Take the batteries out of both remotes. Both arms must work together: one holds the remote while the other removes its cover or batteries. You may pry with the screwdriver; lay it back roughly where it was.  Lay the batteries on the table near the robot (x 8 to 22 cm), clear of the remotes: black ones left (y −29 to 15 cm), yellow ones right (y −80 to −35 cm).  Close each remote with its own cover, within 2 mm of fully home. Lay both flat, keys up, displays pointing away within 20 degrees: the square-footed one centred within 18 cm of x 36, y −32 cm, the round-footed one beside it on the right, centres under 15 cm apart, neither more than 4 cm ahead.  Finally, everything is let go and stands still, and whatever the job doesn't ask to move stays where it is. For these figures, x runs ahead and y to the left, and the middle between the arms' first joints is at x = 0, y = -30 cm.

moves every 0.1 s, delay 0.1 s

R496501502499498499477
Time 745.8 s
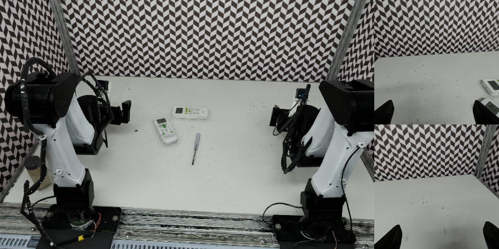C541 R588644438516513598599499484094 L440642447518513597598500482094

R492502504498495499477
R482504508497489497487
R475504512496484496500
R467503517495479495500
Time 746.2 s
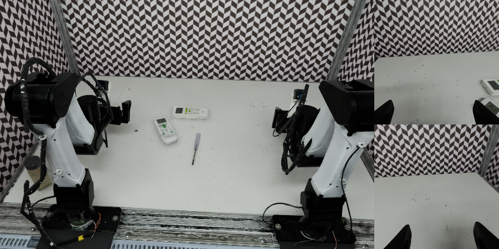C541 R585646439511516598599498490071 L440643447518513597598500482094

R464503519494477494500
R461506518493476493500
R460509516492475493500
R458511515491474493500
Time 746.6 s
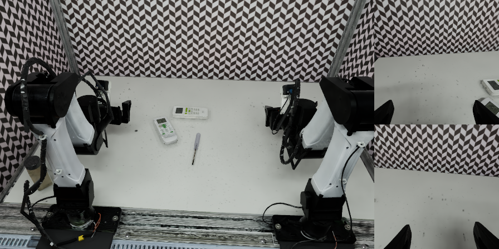C541 R576646444491521597599493510071 L440643447518513597598500482094

R458512515491474493500
R458511514491474493500
R458512513491474493500
R458512512491473493500
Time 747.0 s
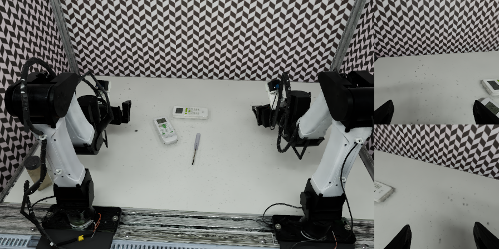C541 R566648449471529591594489534071 L440643447518513597598500482094

R458513511491473493500
R458513510491473493500
R458514508490474493500
R459514507490474494500
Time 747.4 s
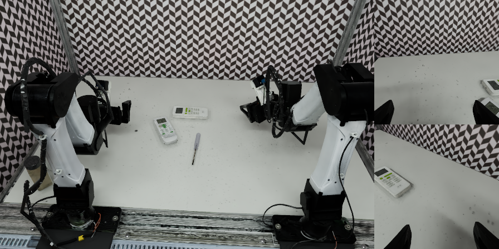C541 R555651455452538579582487556071 L440643447518513597598500482094

R459514507490474494500
R460515506490473494500
R460515504489473493500
R461515502489473493500
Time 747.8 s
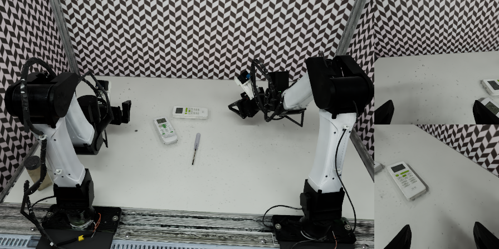C541 R544653460437546563565487575071 L440643447518513597598500482094

R461516500488473493500
R463517498488474494500
R465518496487475494500
R468517494487476495500
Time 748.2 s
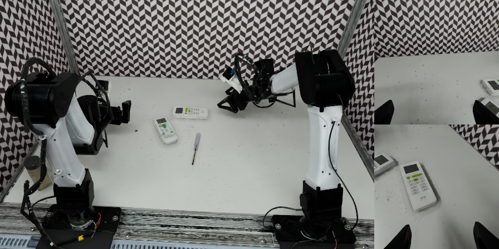C541 R533655466428554544545488588071 L440643447518513597598500482094

R470515492487478495500
R479513488489483497500
R482512486489485497500
R484511486489486498500
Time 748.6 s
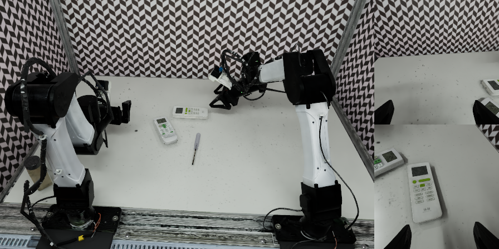C541 R525658469425560528528491596071 L440643447518513597598500482094

R484508490491487498500
R484507489491488499500
R486507487491489499500
R487507488491490499500
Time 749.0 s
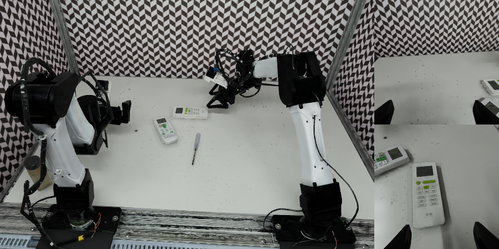C541 R521659470425563518518494598071 L440643447518513597598500482094

R488507488491491499500
R490506486492493500500
R490505486492493500500
R490505487492493501500
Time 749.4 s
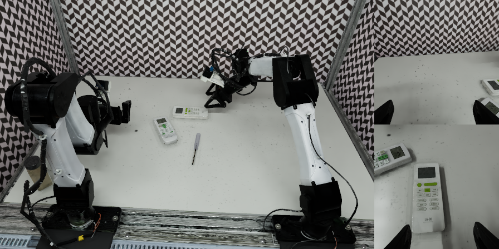C541 R519660471425565512513496599071 L440643447518513597598500482094

R491504490493494501500
R493504488493495501500
R494504486493496501500
R494502487494497502500
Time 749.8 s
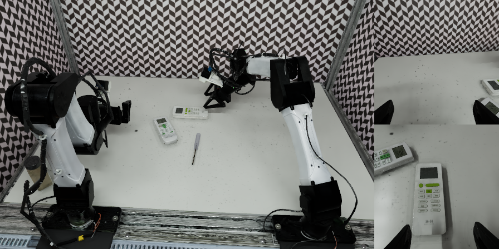C541 R518661471426566509509497600071 L440643447518513597598500482094

R494502489495497502500
R494502489495497502500
R495502491495497502500
R496501494496498501500
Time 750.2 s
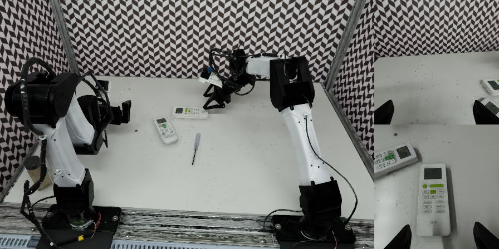C541 R517661469425566506508500600071 L440643447518513597598500482094

R499500497
hold
hold
hold
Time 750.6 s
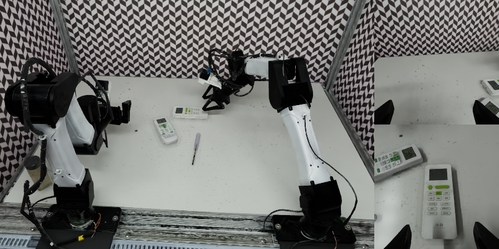C541 R516662467424565503506503600071 L440643447518513597598500482094

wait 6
R497501501
R494503501
R487509500
R481514499501501500500
R483515498
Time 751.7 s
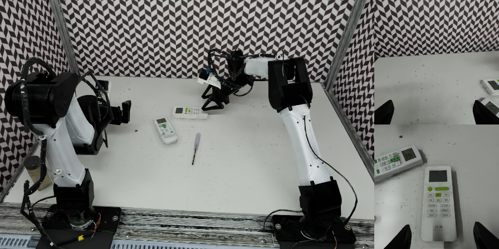C541 R515661468424565504506501600071 L440643447518513597598500482094

R486521498
R491523499
R494525501498503499500
R497523499498502498500
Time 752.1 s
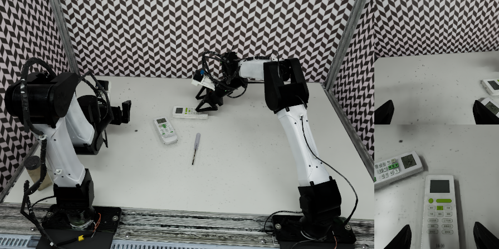C541 R510663467423564504505500600071 L440643447518513597598500482094

R497523498498502498500
R498521498498502498500
R498522498498502498500
R498522498498502497500
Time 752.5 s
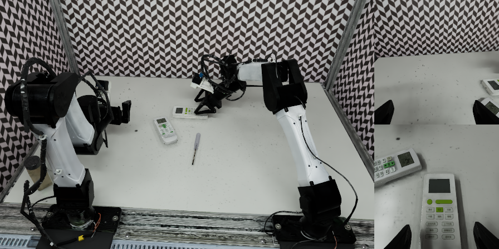C541 R509666468423563504505500600071 L440643447518513597598500482094

R498523498498502497500
R498523498497502497500
R499521498497502497500
R500518498498502497500
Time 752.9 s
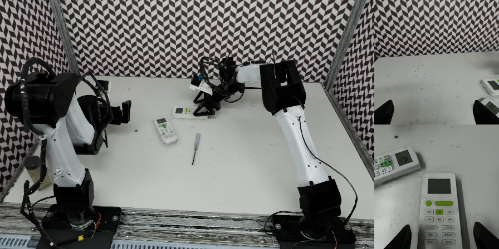C541 R508668468423563504505500600071 L440643447518513597598500482094

R501514498498502497500
R501512499499502497500
R501512498499502497500
R501512498498502497500
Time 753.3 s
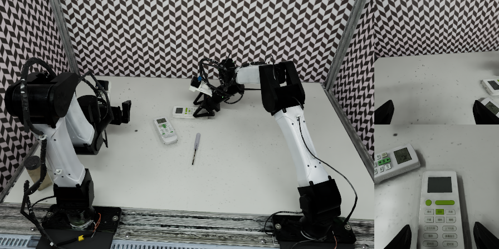C541 R508669468423563504505500600071 L440643447518513597598500482094

R501511498498502498500
R501507499
R501505499
R501503500
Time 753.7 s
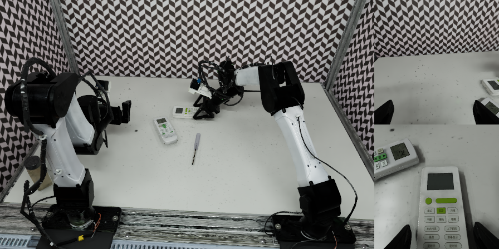C541 R508672467424565504507502600071 L440643447518513597598500482094

hold
hold
hold
R500500500500499500460
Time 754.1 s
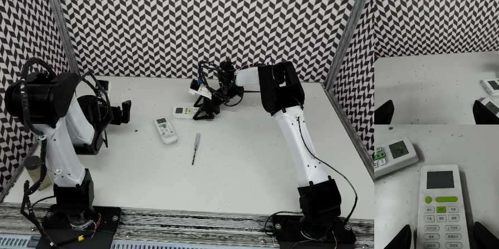C541 R508672467424565504507502600071 L440643447518513597598500482094

R500500500500499500460
R500499500500499500460
R500499500500500500460
R500499500500500500460
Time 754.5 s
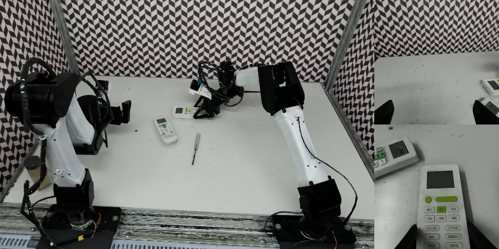C541 R508672467424565504507502600054 L440643447518513597598500482094

hold
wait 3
R500494500 L503499499500501501476
R500489500 L506498498499502501476
R500479499499500500490 L508497498499503502487
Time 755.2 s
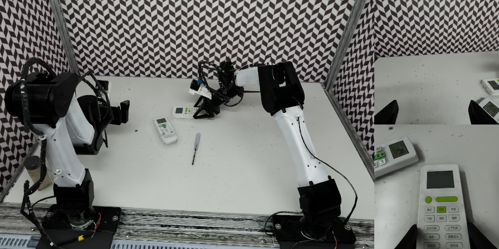C541 R508672467424565504507502600054 L440643447518514597598500482077

R500468499498501500490 L509495497500504502500
R500465497493504501490 L515490496500506504500
R501466495488506501490 L521488495500509505500
R502469491483509501490 L525486494500510506500
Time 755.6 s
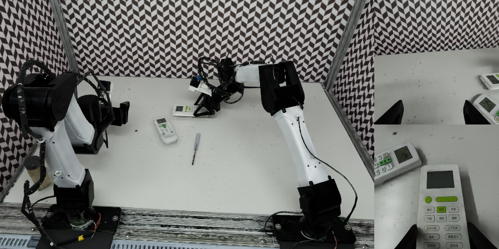C541 R508669466425566501509508599054 L442643446521516596598501478071

R503471489479510501490 L526487494499511506500
R504475486476511501490 L526488495498511507500
R504477485475512502490 L527487496498511507500
R503481483473512503490 L527487495499512508500
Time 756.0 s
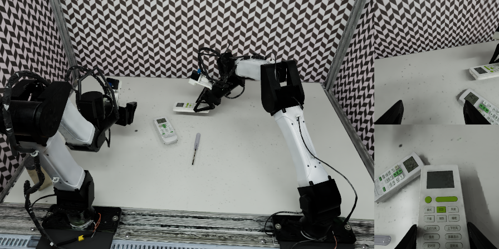C541 R509663464427568497518524595054 L450640444530519593595505468071

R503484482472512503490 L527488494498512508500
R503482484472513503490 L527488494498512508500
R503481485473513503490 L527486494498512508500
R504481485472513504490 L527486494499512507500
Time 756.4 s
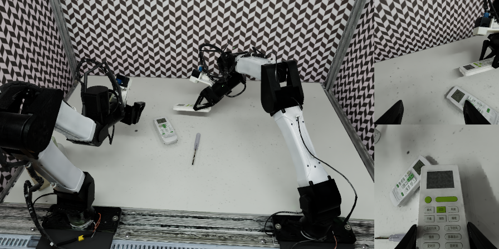C541 R509660460427567489529546584054 L458638442539524589590510458071

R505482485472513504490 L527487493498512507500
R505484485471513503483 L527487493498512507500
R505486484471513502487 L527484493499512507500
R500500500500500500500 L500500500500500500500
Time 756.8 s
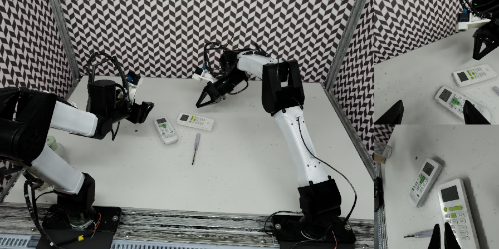C541 R510656456424563483538564567002 L466636440547530583584514447071

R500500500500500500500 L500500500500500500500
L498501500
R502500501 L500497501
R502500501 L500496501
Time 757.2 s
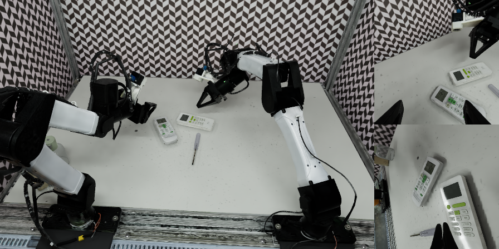C541 R511656456424563481539566564000 L467637439549532581582514445071

R502499501 L500497501
R501499501 L500496501
R501499500502500500540 L500496501
R502500499504499500540 L500497501
R504502498508499499540 L500497501
R506500497513498499531 L500497500
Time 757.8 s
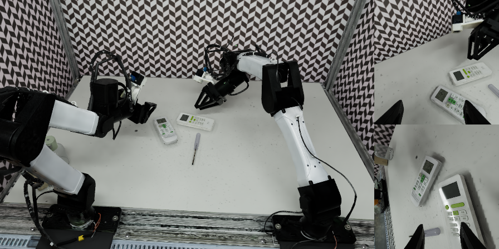C541 R511659455425563481540567563043 L467637439549532581582514445071

R508491498521497500524 L500497501
R507482503528496501509 L500497500
R508483505531496500500 L500497500
R507487507533496500500 L500497500
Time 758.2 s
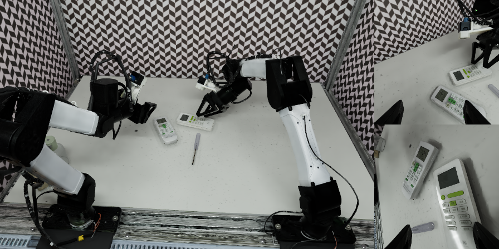C541 R514663451427566485539559570070 L467637439549532581582514445071

R508490508533496500500 L500497500
R508489509534496500500 L500497500
R507487510534496500500 L500497501
R506485511533496500500 L500497500
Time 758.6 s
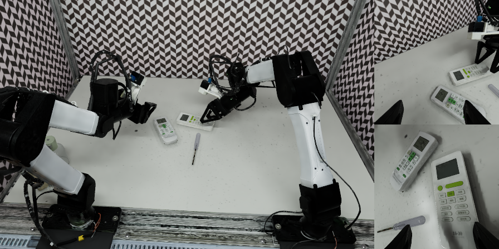C541 R517666448428569498537541584070 L467637439549532581582514445071

R504484512528497500500 L500497501
R504484512526497501500 L500497501
R504484511525498501500 L500498501
R505485508524498501500 L500498501
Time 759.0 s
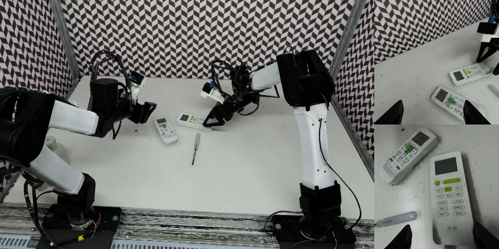C541 R519667448428569509534523591070 L467637439549532581582515445071

R504483509522498501500 L501498501
R504483510520499501500
R502481510516499501500
R502481510513500501500 L500498501
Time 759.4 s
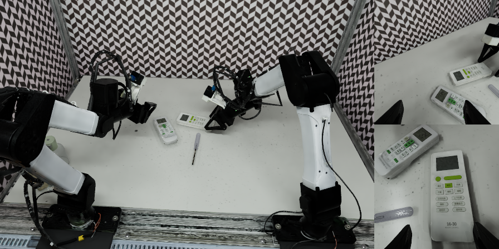C541 R520668447428568516531511594070 L467637439549532581582515445071

R501480510510500501500 L500498501
R501481508509501501500
R502481507508501501500
R502481507507501501500
